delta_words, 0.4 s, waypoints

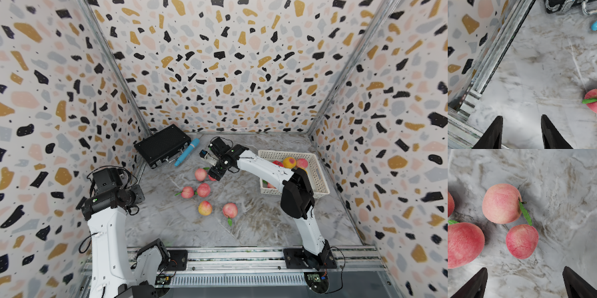R -28 676 427, -32 90 29, 47 -12 88, 81. L -359 615 253, -25 87 42, 86 -1 51, 40. Camera 790, 1 77 64, 100 -2 0

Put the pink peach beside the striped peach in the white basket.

R left 17 down 89 away 12 cw 1 open 1 L right 0 tipaway 0 open 1
